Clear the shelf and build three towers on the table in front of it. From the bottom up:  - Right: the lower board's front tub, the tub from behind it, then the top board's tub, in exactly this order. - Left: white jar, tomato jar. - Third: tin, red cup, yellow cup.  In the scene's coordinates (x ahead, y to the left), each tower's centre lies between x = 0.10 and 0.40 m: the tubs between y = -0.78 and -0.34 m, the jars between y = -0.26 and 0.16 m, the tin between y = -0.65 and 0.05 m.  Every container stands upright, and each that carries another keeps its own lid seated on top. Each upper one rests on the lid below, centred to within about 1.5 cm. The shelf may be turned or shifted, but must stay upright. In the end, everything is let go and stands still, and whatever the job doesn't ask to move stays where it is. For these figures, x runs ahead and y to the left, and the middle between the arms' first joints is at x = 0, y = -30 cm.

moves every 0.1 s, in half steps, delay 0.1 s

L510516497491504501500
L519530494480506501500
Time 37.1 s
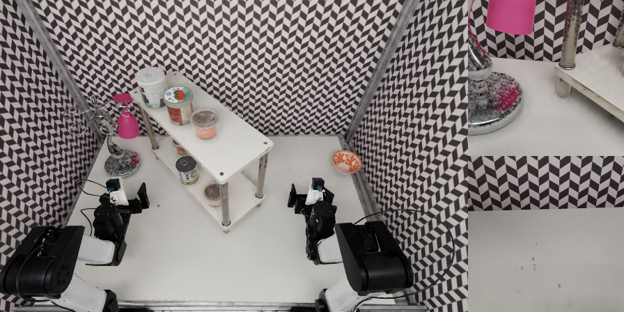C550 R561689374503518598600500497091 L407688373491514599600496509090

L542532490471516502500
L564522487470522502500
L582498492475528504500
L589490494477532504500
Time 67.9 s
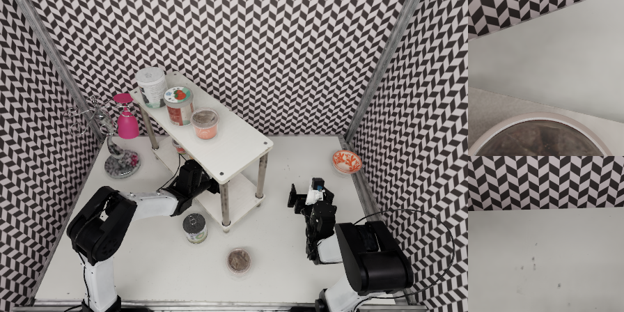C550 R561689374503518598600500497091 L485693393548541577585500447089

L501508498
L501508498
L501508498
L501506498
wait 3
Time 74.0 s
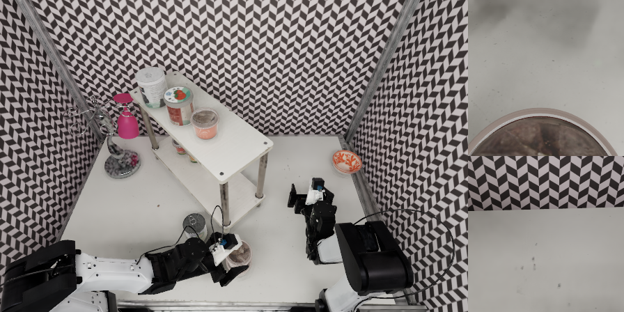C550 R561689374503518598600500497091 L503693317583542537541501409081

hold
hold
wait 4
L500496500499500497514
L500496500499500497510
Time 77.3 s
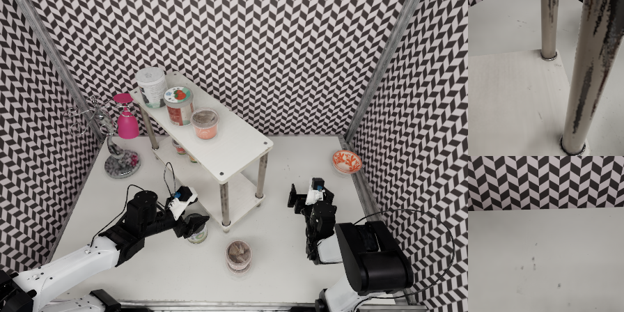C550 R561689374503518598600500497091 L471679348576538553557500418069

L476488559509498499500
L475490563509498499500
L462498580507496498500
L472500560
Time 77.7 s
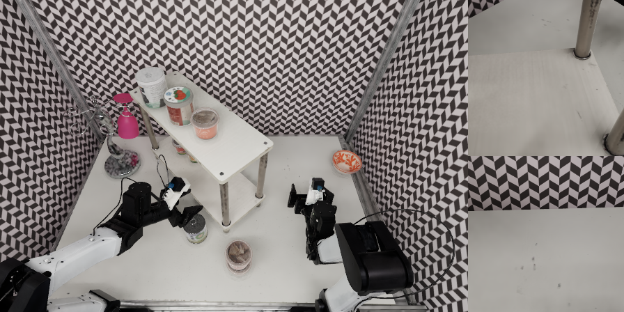C550 R561689374503518598600500497091 L464681359573537558562501421069

L474498559504500500500
L473496562505500498500
L460502579504498500500
L470504559
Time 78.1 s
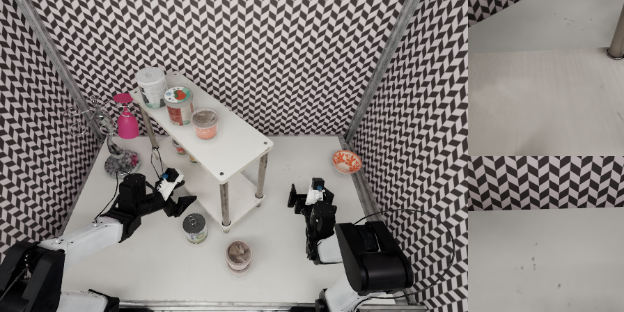C550 R561689374503518598600500497091 L458682369571537560565500424069

L472504558504500500500
L469504561
L458508578503500499500
L468508559
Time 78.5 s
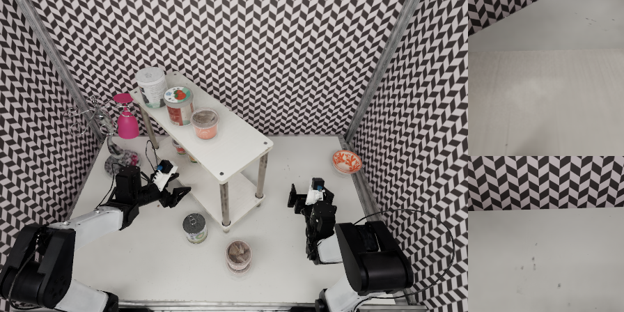C550 R561689374503518598600500497091 L452684378569536562567500425069

L471508555502502501500
L469510557
L455516575500502500500
L465518555
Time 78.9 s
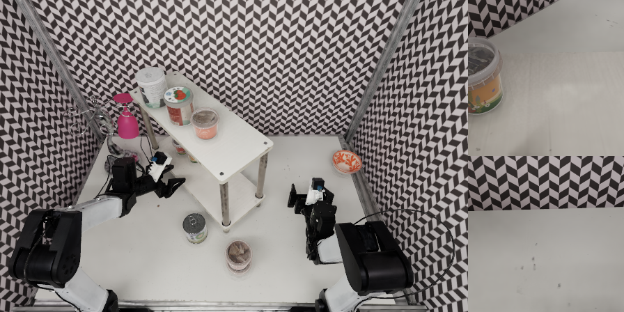C550 R561689374503518598600500497091 L447684387569535564567502426069

L469520550
L468522552496504499500
L455524571
L464526553
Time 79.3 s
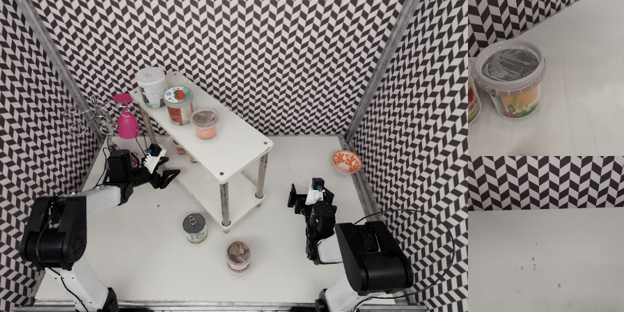C550 R561689374503518598600500497091 L439686397568534565568502427069

L466526547494504500500
L472524543494506498500
L469524550496504499500
L470528540494502500500
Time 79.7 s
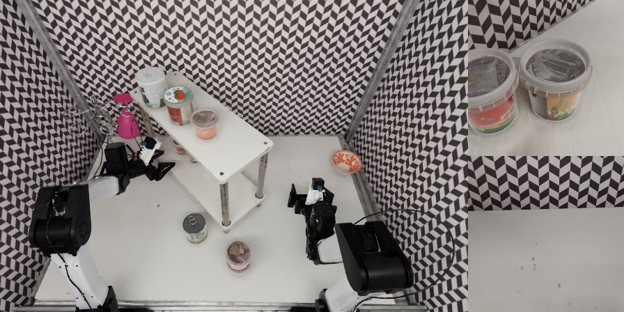C550 R561689374503518598600500497091 L435686404569533565568503427069

L476528530494504500500
L482524525494504500500
L482524525494504498500
L484526522494504498500
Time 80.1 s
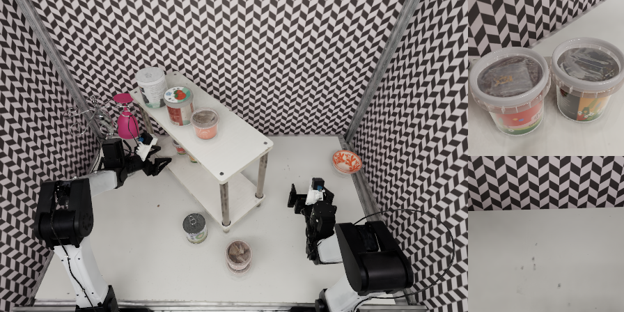C550 R561689374503518598600500497091 L431687409569532565568503427069

L487526519492504499500
L488524515492504499500
L488522515494502500500
L486524514494502498500
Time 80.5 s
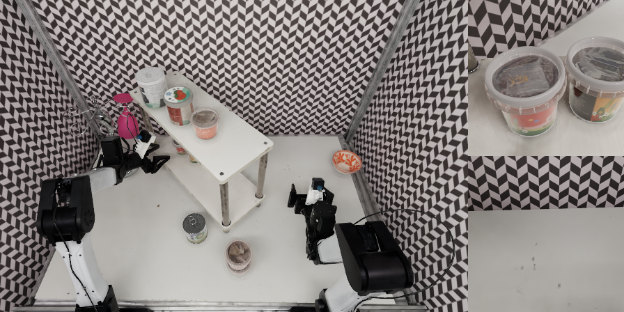C550 R561689374503518598600500497091 L430687411569532565568503426069

L486526516494502498500
L489526513494502498500
L492522510494502500500
L496520505494502500500
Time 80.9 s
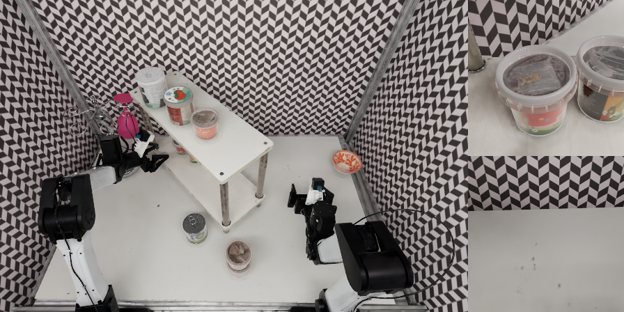C550 R561689374503518598600500497091 L429688413569532565568503427069

L496520505494502500500
L496520505494502500500
L496520505494502500500
L497518503
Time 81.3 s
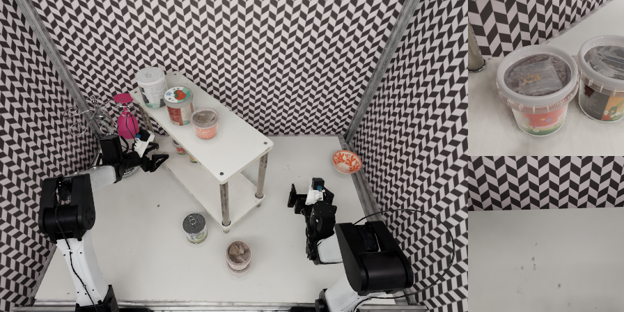C550 R561689374503518598600500497091 L428689413569533564568502426069

L498516499
L500508500
hold
hold
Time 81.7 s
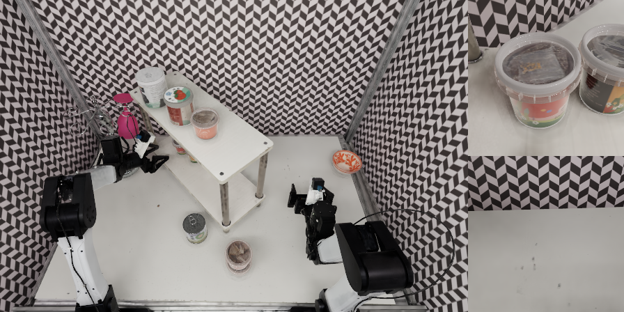C550 R561689374503518598600500497091 L428691413569534563567501426069

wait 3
L504504508503498499500
L509508516
L525528530
L542542541
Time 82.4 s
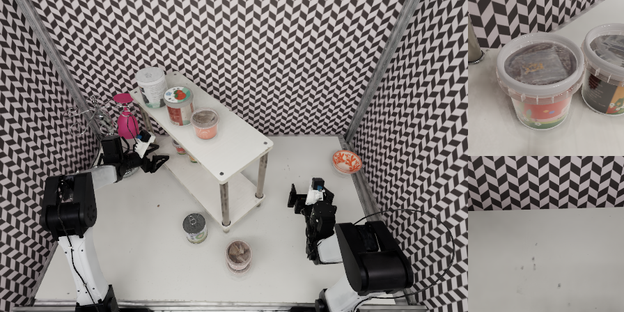C550 R561689374503518598600500497091 L428692415569534564567501426069

L540536536500496500500
L550526538
L544508542
L540498547503494499500
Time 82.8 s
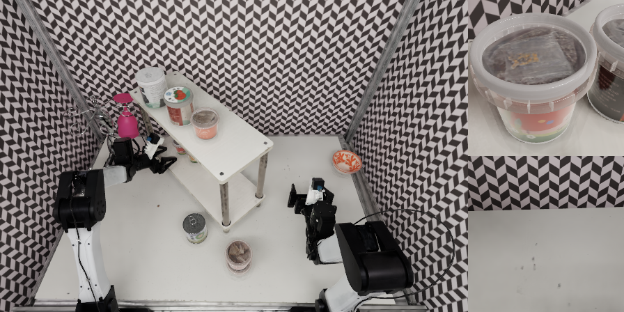C550 R561689374503518598600500497091 L435699420570534562566501425069

L534500536500494500500
L528506527498494499500
L523508523498494499500
L521508523496494499500
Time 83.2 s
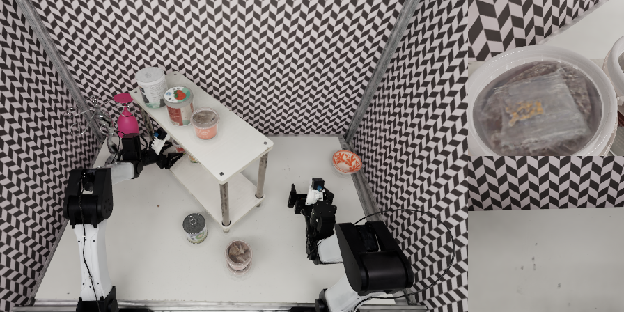C550 R561689374503518598600500497091 L440699425570533563566502425069

L520508520
L521506518
L519506513
L517506513496496500500
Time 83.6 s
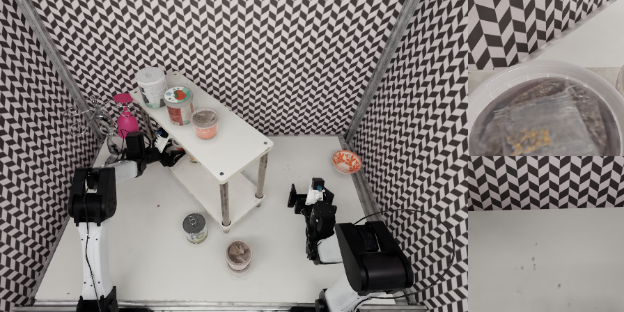C550 R561689374503518598600500497091 L442699427570533563567502425069

L517508513496498500500
L517508513
L514508507
L512510502
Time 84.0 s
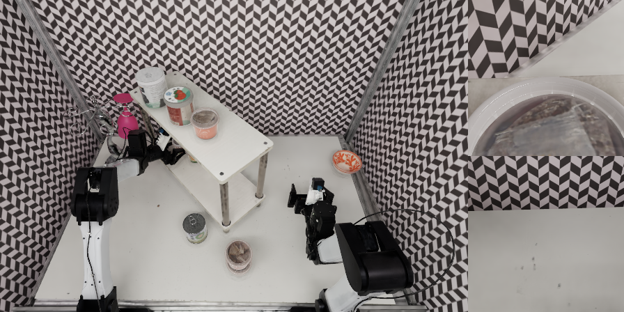C550 R561689374503518598600500497091 L443699429570533563566502425069

L508510501
L508508501
L508508503
L508508501
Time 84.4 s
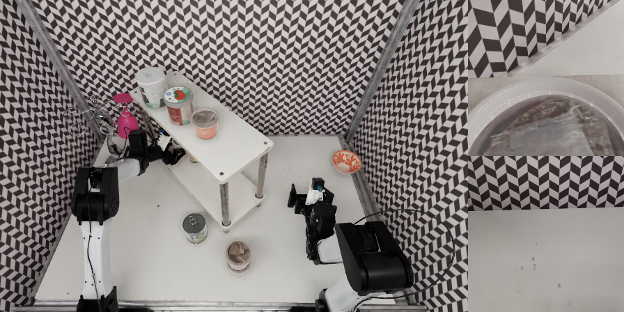C550 R561689374503518598600500497091 L444699429570534563567502425069

L506506500
hold
hold
hold
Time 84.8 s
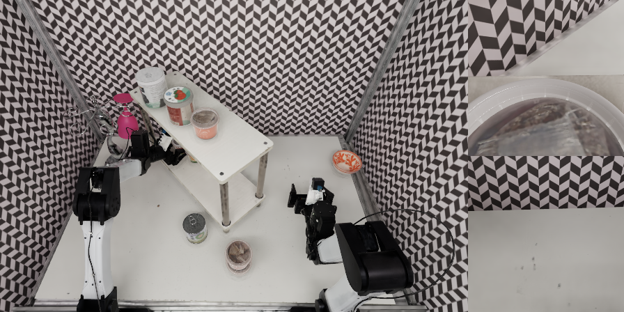C550 R561689374503518598600500497091 L445700429569534563567501426069

hold
L498500499503500499460
L498500499503500499460
L498500499502500501460
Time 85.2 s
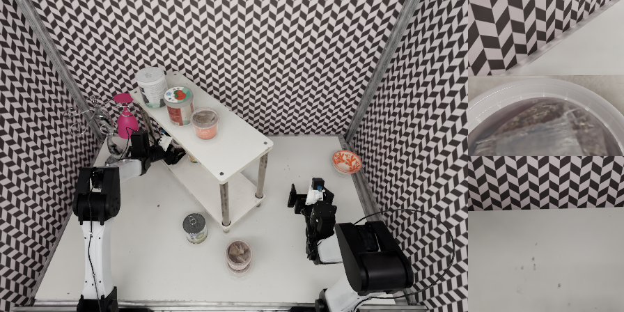C550 R561689374503518598600500497091 L445700429569534563567500426058

L498500499502500501460
L498500499502500501460
L493496491503502499490
L487492483504504500490
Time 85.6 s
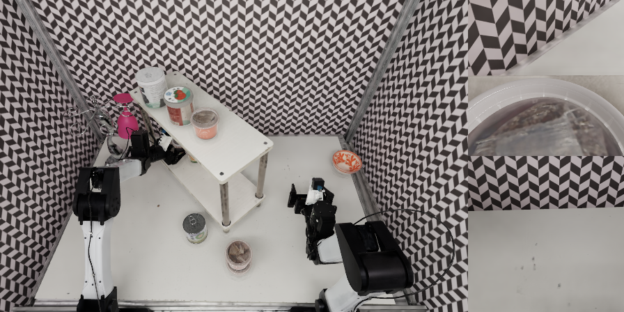C550 R561689374503518598600500497091 L445700429569534564567501426058

L471486464
L449480447500502500490
L440460431496494500490
L441438427497486501490
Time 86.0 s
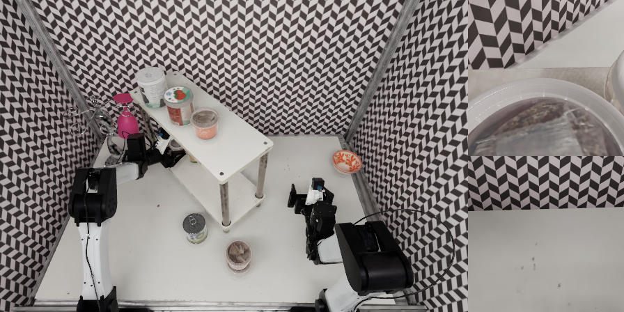C550 R561689374503518598600500497091 L438700422569533564568500427058

L468422424501484503490
L493410425508482503490
L504408437512484502490
L514414439513484500490
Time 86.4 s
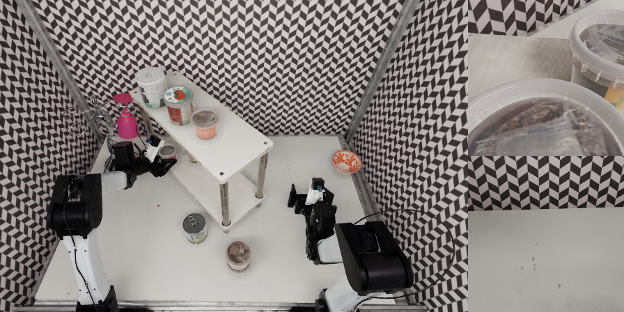C550 R561689374503518598600500497091 L436694408563537569574498433057

L523426438513486500490
L527436433511486500490
L529440432511486500490
L529440432511486500490
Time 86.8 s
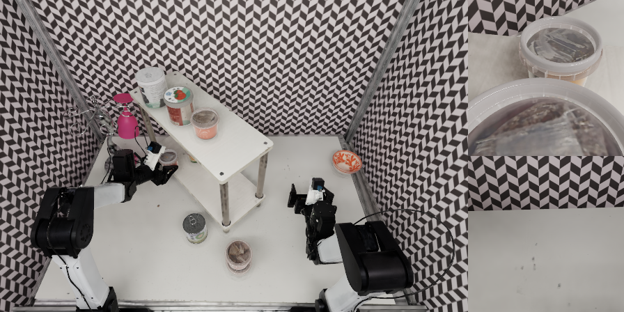C550 R561689374503518598600500497091 L440691397559538571577498436057

L527442431511486500490
L527446431511488500490
L527450431509488499490
L527454431509488499490
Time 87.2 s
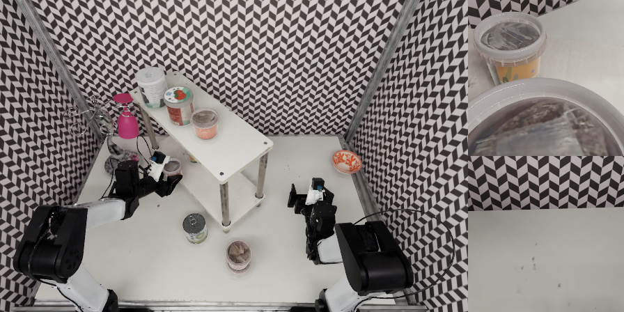C550 R561689374503518598600500497091 L447688383556538573580499440057

L528456429509490499490
L528458429509490499490
L526460431507490498490
L528466429507490498490
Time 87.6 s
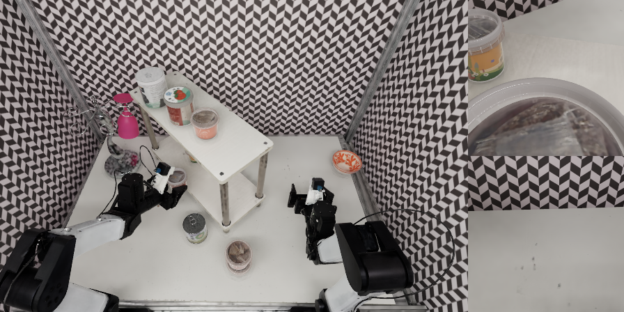C550 R561689374503518598600500497091 L453685372555537575580500441057

L527472427505492498490
L526478429505492498490
L526484429506494496490
L528486429508494496490
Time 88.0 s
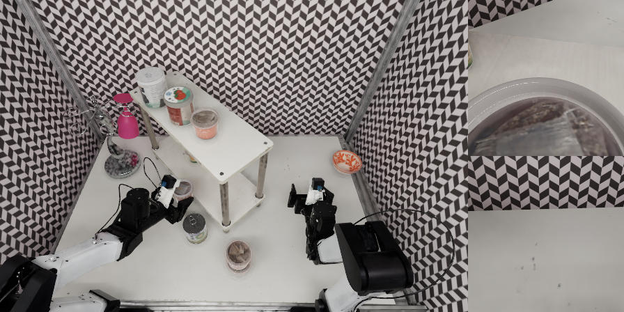C550 R561689374503518598600500497091 L460683359556536575580501440057

L523488438508494495490
L520500450509496493490
L516508463510496491490
L513506475512496491490
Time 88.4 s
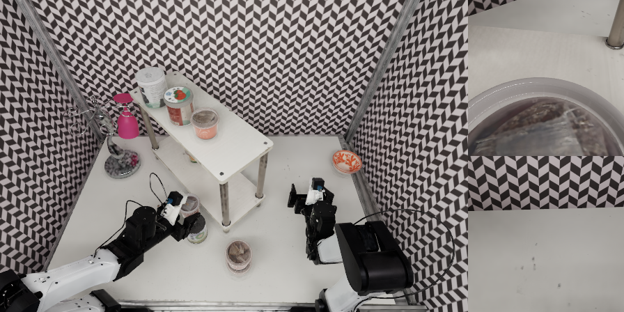C550 R561689374503518598600500497091 L465689346558536573578500437057

L508504490512496491490
L504498501512496491490
L500498506509496493490
L502496505509498493490
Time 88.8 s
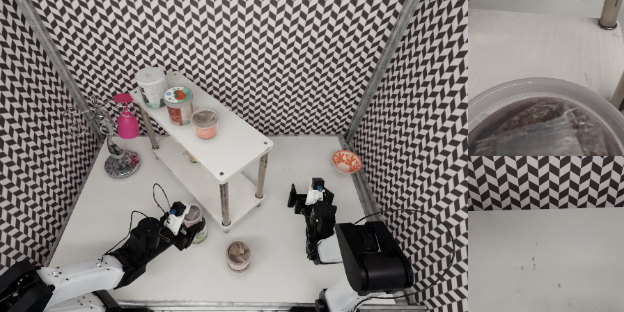C550 R561689374503518598600500497091 L466694345558536573578500438057

L504488506509498493490
L502486505509498493490
L501488503508498495490
L499492502506498496490
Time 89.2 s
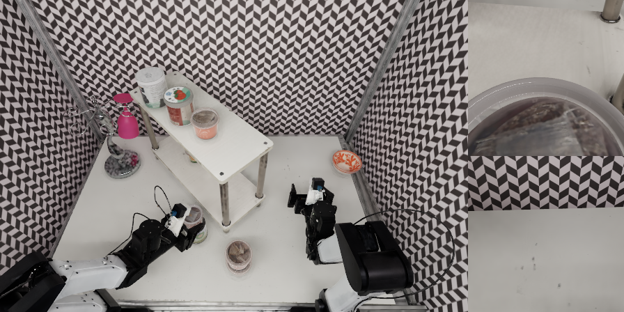C550 R561689374503518598600500497091 L466695345558536573578500438057

L500498500
L499496502
L500496500
L498494499
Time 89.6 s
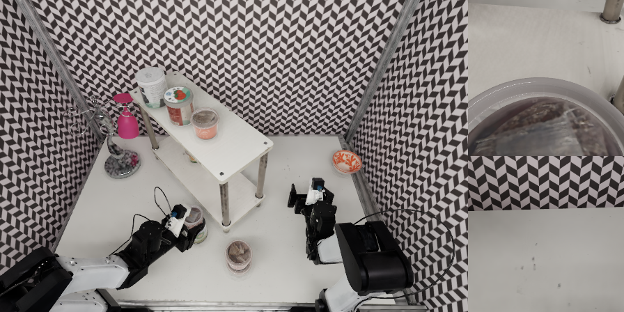C550 R561689374503518598600500497091 L466696345558534574578500438057

L498494499
L498494499
L498494499
L498496499
L498496499
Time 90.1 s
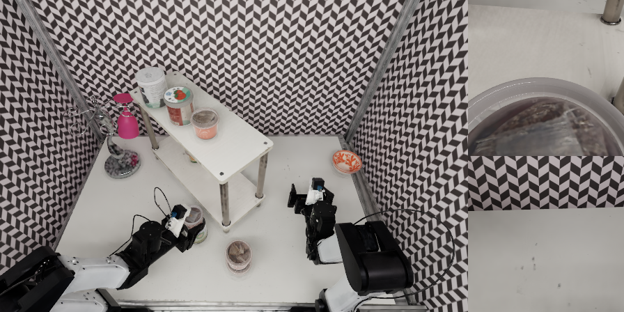C550 R561689374503518598600500497091 L466696345558534574579500438057

L498496499
L498496499
L500496500
L500496500
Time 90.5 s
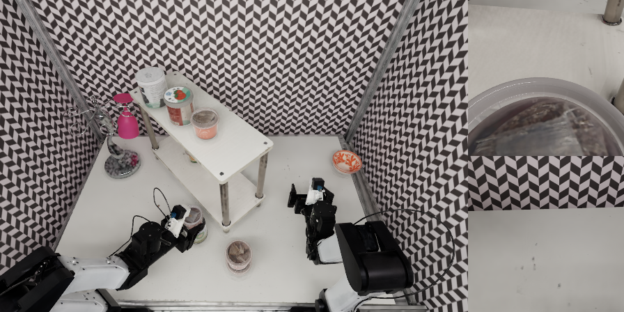C550 R561689374503518598600500497091 L466696345558534574579501439057

L502496501
L502496501
hold
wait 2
L500498500499500502529
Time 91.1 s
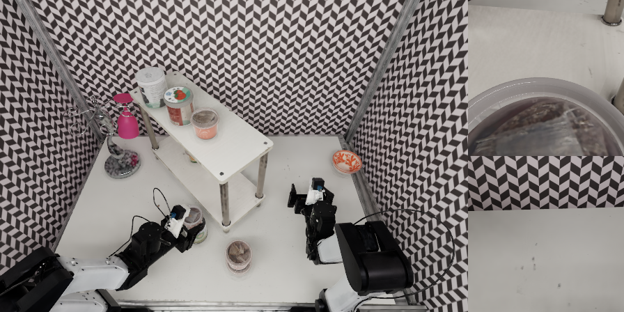C550 R561689374503518598600500497091 L466696345558534574579501439057

L502496501500500500529
L502496501500500500526
hold
hold
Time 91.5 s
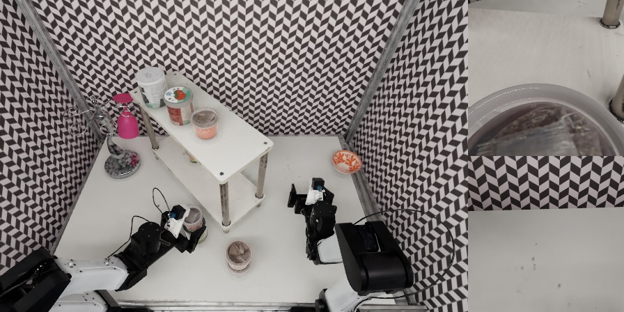C550 R561689374503518598600500497091 L466695345558533574579501438085

hold
hold
L491516490488500509500
L482530479479500516500
L474500467479502518500
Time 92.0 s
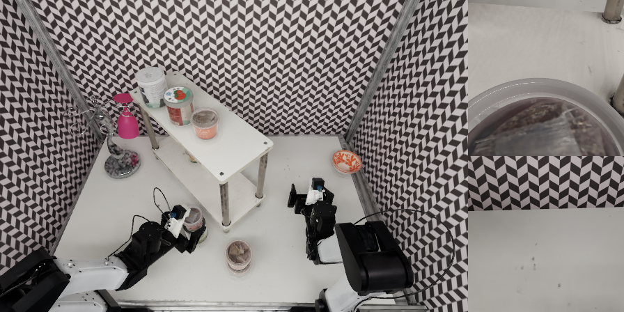C550 R561689374503518598600500497091 L465696344557537573579501438085

L469470463482500515500
L474432471491500507500
L478420479497500503500
L476428514497492503500
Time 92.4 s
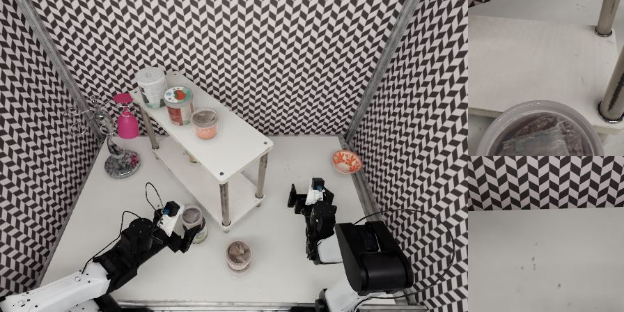C550 R561689374503518598600500497091 L463681341558535574579500438085

L474430548500484500500
L472456575499480502500
L475478585499478502500
L477494585497480501500
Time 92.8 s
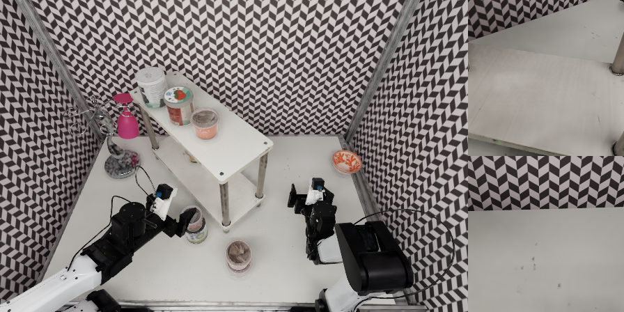C550 R561689374503518598600500497091 L459671351550535579584501446085

L485492563503486499500
L486488567506486496505
L487492576506486496505
L485500593503484497500
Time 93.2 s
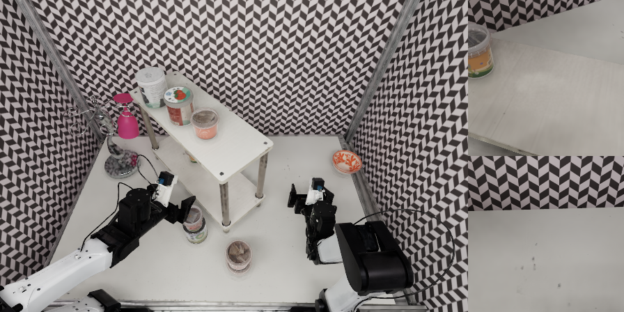C550 R561689374503518598600500497091 L457674363542538582589501454089

L487496570505488498500
L490498569505490498500
L488500572505490498500
L486510591503488499500
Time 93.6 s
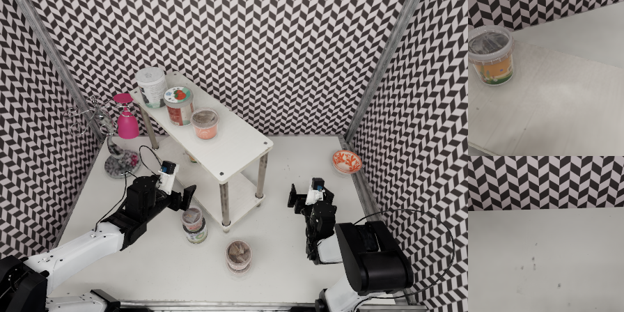C550 R561689374503518598600500497091 L455676372538539584591501459089

L489510566503492499500
L489508564503492499500
L490506562503492499500
L487508570503492499500
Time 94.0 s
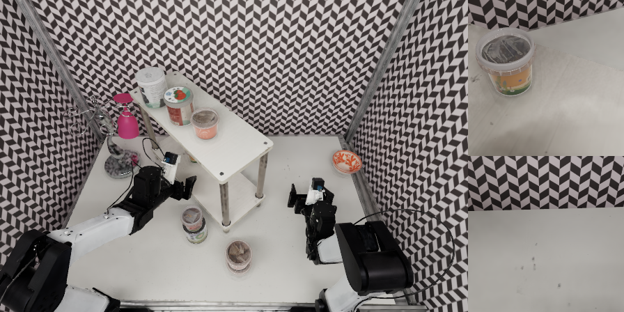C550 R561689374503518598600500497091 L454679382533541585593501463089

L488512555503494499500
L488510545503494499500
L492506540
L493502538
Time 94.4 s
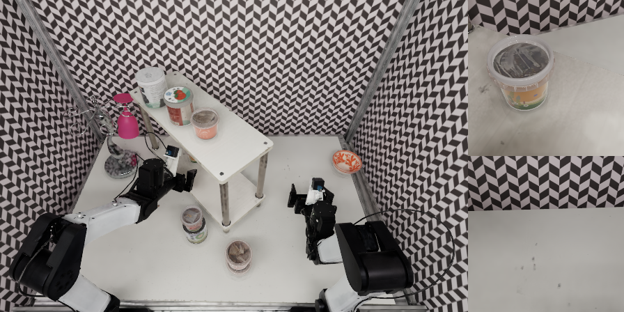C550 R561689374503518598600500497091 L453682389531542585594501466089

L489504534503496499500
L492504529
L493504525
L491506524
